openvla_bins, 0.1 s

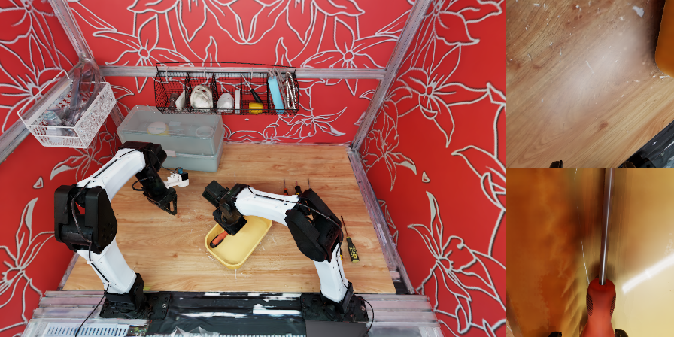R -94 210 867, -19 52 83, 73 65 -23, 31. L -285 143 821, 26 78 57, 76 20 -62, 35. Camera 850, 1 -66 -75

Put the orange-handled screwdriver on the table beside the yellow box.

127 129 130 128 128 128 82 128 128 128 128 128 128 95
